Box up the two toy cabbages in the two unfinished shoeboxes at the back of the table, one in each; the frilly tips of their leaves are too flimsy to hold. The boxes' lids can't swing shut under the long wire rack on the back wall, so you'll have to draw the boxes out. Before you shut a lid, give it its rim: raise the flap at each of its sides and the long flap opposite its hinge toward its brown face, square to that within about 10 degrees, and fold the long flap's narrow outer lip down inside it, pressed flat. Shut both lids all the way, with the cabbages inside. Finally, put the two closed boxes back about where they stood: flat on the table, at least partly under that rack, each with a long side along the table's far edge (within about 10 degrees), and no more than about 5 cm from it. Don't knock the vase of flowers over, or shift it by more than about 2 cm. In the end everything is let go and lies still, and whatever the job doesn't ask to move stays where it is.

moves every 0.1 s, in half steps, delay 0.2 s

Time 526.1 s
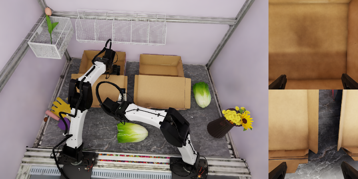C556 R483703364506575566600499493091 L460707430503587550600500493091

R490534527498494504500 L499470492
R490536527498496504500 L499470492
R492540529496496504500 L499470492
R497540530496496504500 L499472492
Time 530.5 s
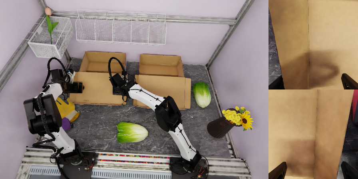C556 R480707394491581558600509502091 L407708397516581556599489488091

R459490489498498502500 L534490499503490510500
R459496487 L534486501505490510500
R463502489 L533490505505490508500
R467508491 L531498505503492508500
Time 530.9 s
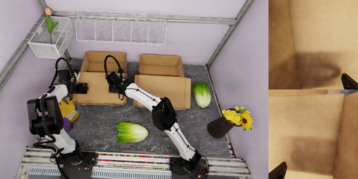C556 R473704395489580559599511503091 L414708396510582557599495490092

R475508494 L518500504502492504500
R477506494 L512498505
R491502491496496504500 L492492503
R505500490497496506500 L472488502
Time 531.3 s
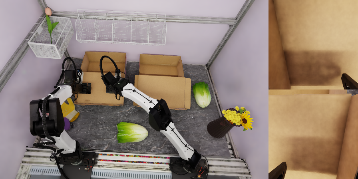C556 R472705395493581558600508501091 L416708396503582557600500495092

R512484479497496506500 L473464484
R516458473499496508500 L477440468
R505426484505496514500 L491440469502506498500
R501404488509496517500 L527458466502506498500
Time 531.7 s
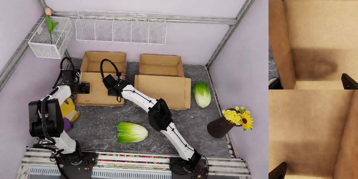C556 R476711391497584554600503501091 L413704394503581558600499496092

R505406488507496515500 L553484461498506496500
R512418481505498512500 L569496456496504496500
R529434492503498508500 L581502455
R548446500500500504500 L577502459498498496500
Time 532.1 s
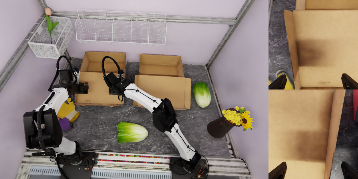C556 R477699390493582558600507501091 L421697388506580560600499492092

R561452511 L573504462
R551460512 L546506474500492498500
R553460516502498504500 L544504476500492498500
R551458514502498504500 L550504474500492500500
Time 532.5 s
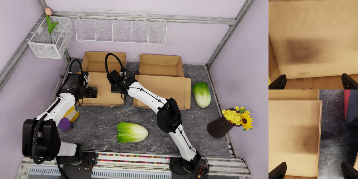C556 R485695391496582557600506499091 L434697382508580560599499489092

R555454515502496504500 L564502469502492500500
R539454515505496508500 L550502476502494498500
R546454518505496508500 L542502476500490498500
R548458520504496506500 L546504476500490500500
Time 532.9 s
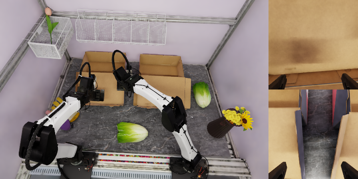C556 R493693393499582557600504497091 L445696377509579561599499487092

R554458522504496506500 L562504469500492500500
R540462519505496508500 L548504476500494500500
R542462521505496508500 L540504477500490500500
R542460523507494507500 L546504474500488502500
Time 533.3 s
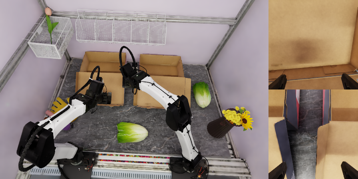C556 R501691397501582557600502496091 L455696372510578562599498486092

R550462526506494505500 L562504469500490502500
R540462521506496505500 L546502478500492502500
R540462525507496507500 L541502487500488502500
R541464529507494507500 L549498486502488502500
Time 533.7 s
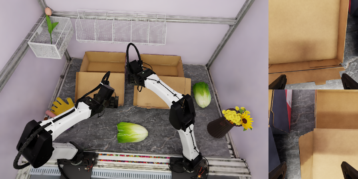C556 R509690401502582557600501494091 L465697366510578562599498486092

R547464534507494507500 L567496480502490502500
R536462527507494507500 L551498486502492502500
R535462531509496507500 L545498488502490502500
R531462536509494507500 L551498486502488504500
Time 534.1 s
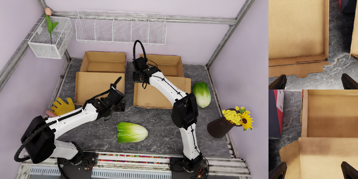C556 R518690405504583556600500493091 L475696362510577563599498486092

R536464545511494507500 L569498480502490504500
R525464540511494507500 L553500484502492504500
R530478546508494505500 L545502484502490504500
R528490550506494505500 L547502484502490506500
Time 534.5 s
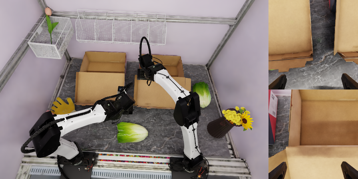C556 R524687410505582558600500492091 L486696357511577564599498486092

R529498554504494506500 L561500483502490506500
R524504544502494504500 L551504484502494506500
R517506539502494504500 L535504487502492506500
R511504533502494504500 L525506492502490506500
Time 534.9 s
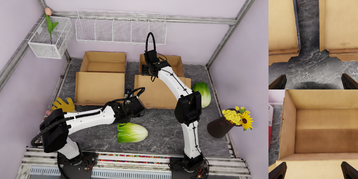C556 R530686417506580559600500491091 L496695353510576564599497487092

R509502533502494504500 L528504494502492506500
R508504529500494504500 L527506492502494506500
R510506525500494504500 L520506494503494508500
R508506519498494504500 L516506499503494508500
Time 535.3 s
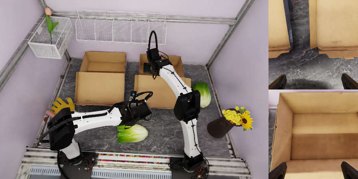C556 R533687422506580560600499491091 L502695351510575565599497489092

R505504516498494504500 L512506501501496508500
R503502516500494504500 L510508501501496508500
R503504516500494504500 L512508499501496508500
R505504516500494504500 L514508499503496508500
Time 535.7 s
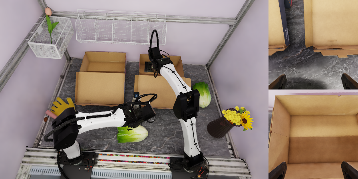C556 R534688423506580560600499491091 L504695350509575565599497490092

R503504516500494504500 L510510501503496508500
R501504510500494504500 L502510504503496510500
R497502508500494504500 L499508506501496510500
R497502506501494506500 L497508508501498508500
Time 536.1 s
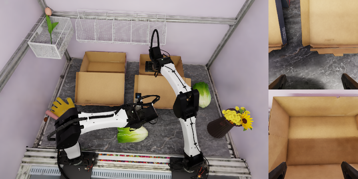C556 R535688425507580560600499491091 L506695349509575565599497490092

R497500506501494506500 L499508506501498508500
R495500506501494506500 L499510506501498508500
R497500506 L499508506501498508500
R497500506 L496504504
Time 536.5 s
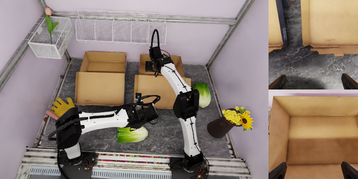C556 R535688425505580560600499492091 L506695349508575565600498490092

R497500506 L496500502
R498500504 L498498502
hold
hold
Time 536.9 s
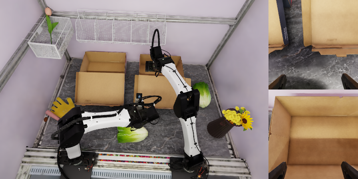C556 R535688425503580560600501494091 L506696349505575566600501491092

hold
R502504500
R502504498
R502504498
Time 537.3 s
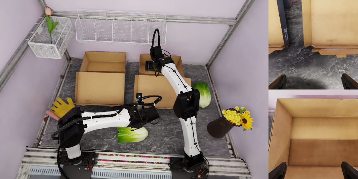C556 R535688426502579561600502494091 L506696349505575566600501491092

R502504498
R502504498
R502504498
R506524501496502498500 L508522503
R510542505494502499500 L515542507498500498500
R513558507492502499500 L519558510496500498500
R513562507492502499500 L519564510
R506552505 L513560513
R498538504 L506558520
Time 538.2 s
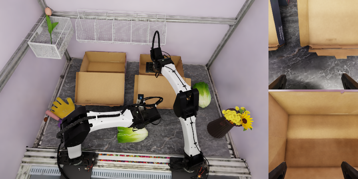C556 R537695426504582557600500492091 L509702350505575566600501491092

R494518499 L503540530
R491502493504498504500 L503526540
R491488487506498503500 L504516544496504498500
R492480477 L508510546496506498500
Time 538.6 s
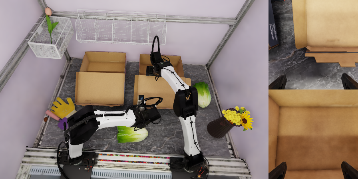C556 R538703426505583556600500492091 L509708356503575566600501493092

R494470480 L514504543496506498500
R496472482 L516506543496506498500
R495472486 L511512537496506498500
R495472486 L511510533496506498500
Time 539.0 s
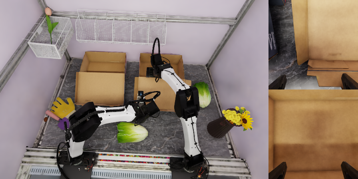C556 R538704425504582557600500492091 L509708362503575566600501494092

R495472486 L510516527496506496500
R495472486 L512522525498506496500
R495472490 L512526521498506496500
R495474492 L511526517498506496500
